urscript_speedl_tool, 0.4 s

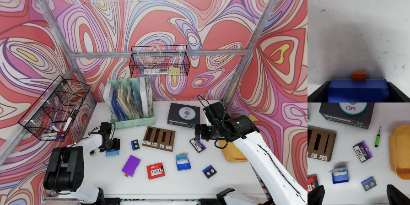R 238 578 347, 0 89 45, 100 1 -2, 90. L -303 824 402, -3 97 24, 99 0 13, 79. Camera 843, -2 71 70, 100 3 0

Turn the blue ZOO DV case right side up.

speedl(in_tool([0.107, -0.177, 0.040, 1.04, -0.03, 0.51]), a=5) # right
rq_move(0) # right
speedl(in_tool([0.077, 0.040, -0.101, 0.23, 0.44, 0.05]), a=5) # left
rq_move(146) # left
